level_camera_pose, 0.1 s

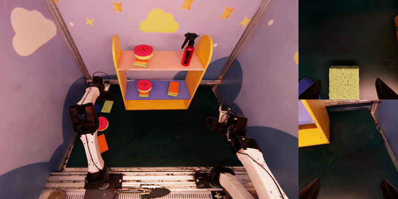R 406 623 345, 11 62 78, 99 0 -14, 97. L -326 722 600, 4 89 45, 100 0 -9, 86. Camera 799, 1 78 63, 100 -1 0
R602656336511562578599500486097 L418681400504589545600500491086

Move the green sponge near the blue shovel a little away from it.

R601656336511562578599500486097 L418684398504593538600500490085
